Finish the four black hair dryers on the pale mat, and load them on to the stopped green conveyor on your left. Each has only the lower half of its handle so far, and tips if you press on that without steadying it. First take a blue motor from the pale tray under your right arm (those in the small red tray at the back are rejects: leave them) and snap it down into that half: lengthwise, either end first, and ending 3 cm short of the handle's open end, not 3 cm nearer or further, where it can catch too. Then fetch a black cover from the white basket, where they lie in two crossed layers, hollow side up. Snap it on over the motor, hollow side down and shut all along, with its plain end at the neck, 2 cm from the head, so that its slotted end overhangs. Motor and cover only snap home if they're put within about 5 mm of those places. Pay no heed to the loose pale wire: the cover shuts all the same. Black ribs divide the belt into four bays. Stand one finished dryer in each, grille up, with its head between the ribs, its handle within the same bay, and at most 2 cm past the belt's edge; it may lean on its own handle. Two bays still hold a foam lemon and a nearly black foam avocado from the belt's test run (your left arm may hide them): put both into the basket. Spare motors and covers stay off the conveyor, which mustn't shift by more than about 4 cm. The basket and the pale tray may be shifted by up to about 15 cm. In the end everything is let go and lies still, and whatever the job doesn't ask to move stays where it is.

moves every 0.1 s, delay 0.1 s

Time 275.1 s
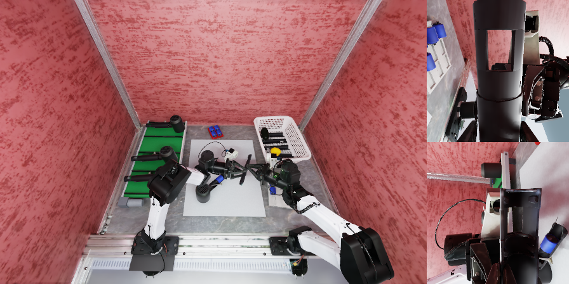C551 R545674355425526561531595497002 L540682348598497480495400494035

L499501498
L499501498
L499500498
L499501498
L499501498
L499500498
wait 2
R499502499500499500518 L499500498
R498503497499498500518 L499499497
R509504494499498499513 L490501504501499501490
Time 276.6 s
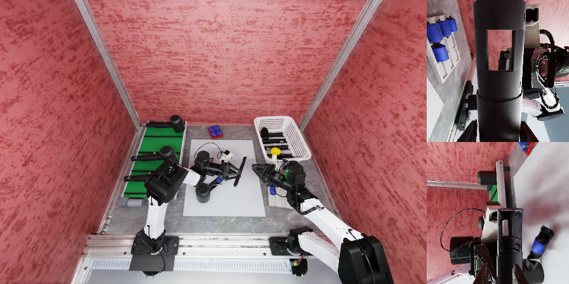C551 R553675354429527565532595495018 L532686347598502481501400494035

R502501488499494500500 L476501500517474524490
R495503490498493500500 L477514509518476531490
R494502492499494500500 L477528513516478537490
R494500493500495501500 L473537516515483543490
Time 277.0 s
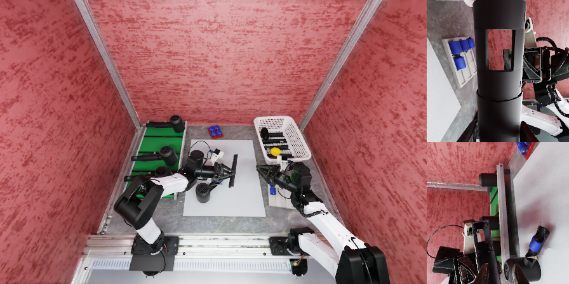C551 R557675353429527565532595495018 L523680345598520503520405478035

R495500494500496501500 L470534516516488547490
R499506496497499499500 L466527517516496550490
R503511499495502498500 L462524515515501553490
R498509499492507491500 L460521515513508554490
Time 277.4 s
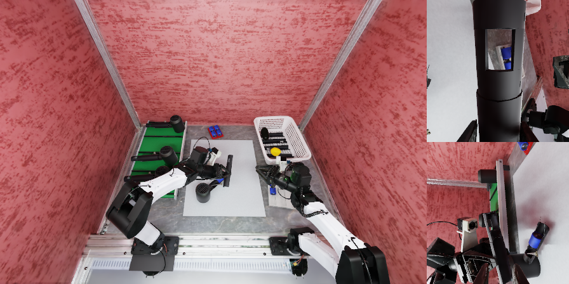C551 R556676352428528563532595495018 L517686350583553516556424466035

R492504499491511484500 L458524513511512557490
R484503495491513472500 L457528513507518557490
R484503494492514464500 L457527513504521557490
R486509495496515455500 L463529520502524553490
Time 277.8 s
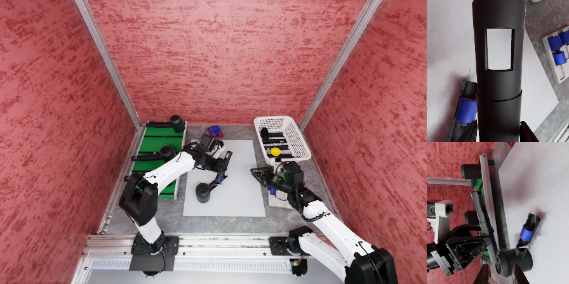C551 R546675348435546561549586487018 L511687360550585516577465446035

R491516497499516449500 L469531524501525550490
R487513500507515446500 L472534516499521540490
R483505503514512446500 L473533506498516532490
R474497504522509451500 L474520495497510523490
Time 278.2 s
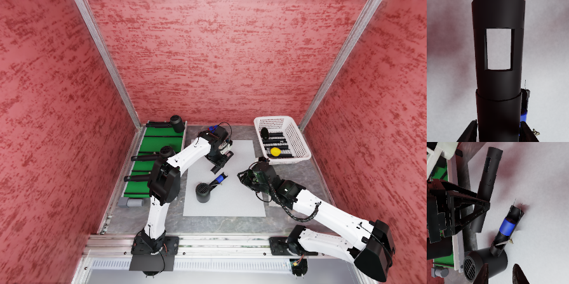C551 R532679343465570562583554486018 L509698370521597509570491429035

R467492504527507455500 L480505495499505516490
R459494499530504462540 L487495498501502511490
R452495496531502467540 L489493498502500508490
R447502492530501475540 L491494498502500508490
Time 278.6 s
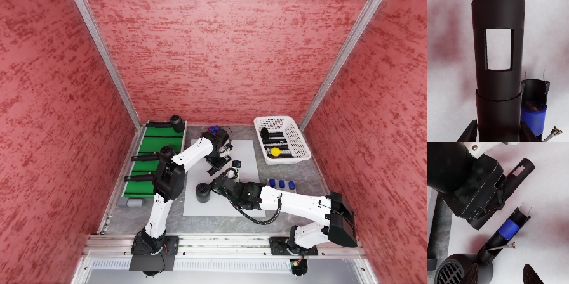C551 R515682340487566574597522498047 L507700370515599506566495426035

R442508489529500481533 L491495497501499507490
R452515490524501486524 L492495497501499506490
R462519492519501489508 L493496499501498504490
R481506499514503494500 L495498500500498503490
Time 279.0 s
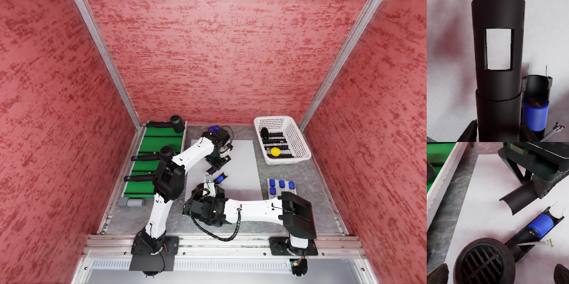C551 R494693334495550586600497507090 L505699369510599508566499425035

R493494503511503498500 L497498500
R499485504509503501500 L500498501
R499485504508503502500
R500486503507503501500
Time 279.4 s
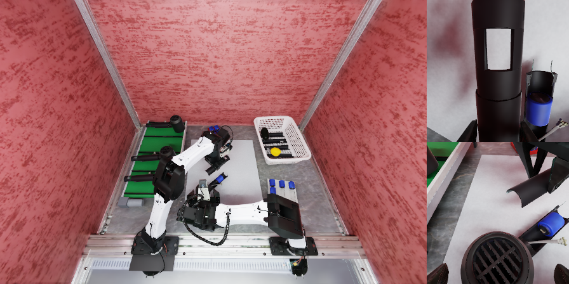C551 R492694334496547588600495507090 L505699369508599508567500426035

R500487502506503501500
R500489501505502501500
R501494500504501500500
R502498500
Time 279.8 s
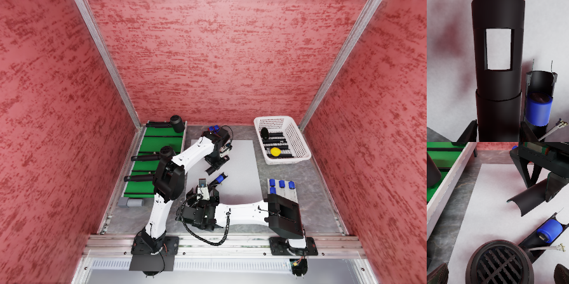C551 R491691334497542591600495505090 L505698369508599508567500426035

hold
R501502500
R501502500
R501503499
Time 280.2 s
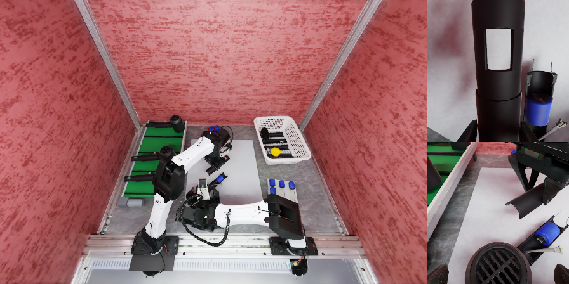C551 R492690334498541591600495504090 L505699369508599508567500426035

R501503499
R501502499
R501503499
R500502500
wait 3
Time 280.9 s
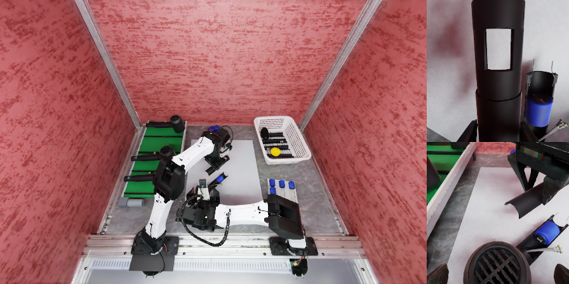C551 R492691334498541591600495504090 L505699369508599508567500426035

R497511504498500502500 L507498496503499496490
R494521509497500503500 L515497492505498493490
R494530513497500503500 L520500481505499491490
R495538514497500501500 L523497472505500490490
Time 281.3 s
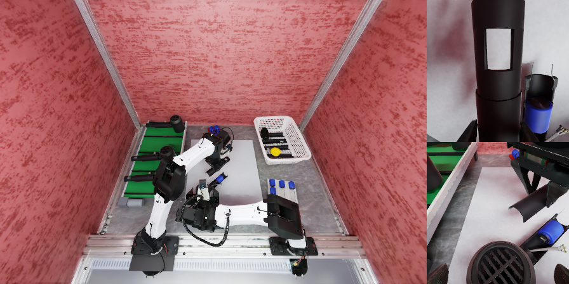C551 R491692335497541591600498505090 L506702367509599508568500427035

R499537515497500499500 L522492473506500490490
R499531513498500498500 L519491477506500490490
R498519509 L513496487504499493490
R497511506 L506501494501499496490
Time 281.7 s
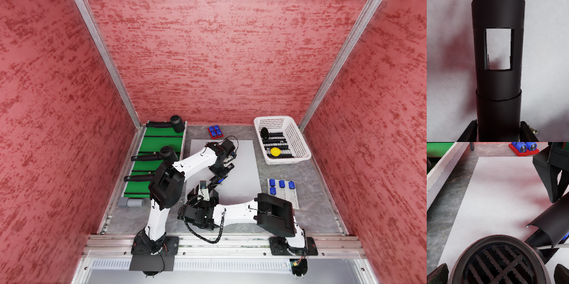C551 R491702338498542591600497504090 L511704357514598510566499425035

R499507504 L503503499
R500507504 L501506499499499499490
R501507504 L500508497
R501507504 L499510496497500501490
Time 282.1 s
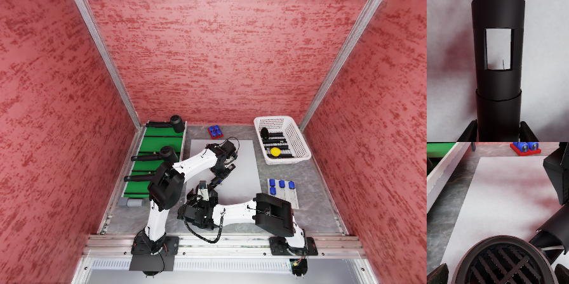C551 R490702338497542591600498504090 L512704358515598512567498426035

R501507503 L498509497
R500506502 L498508497
R500503500499500499460 L499504497
R499500500500500500460 L499501497
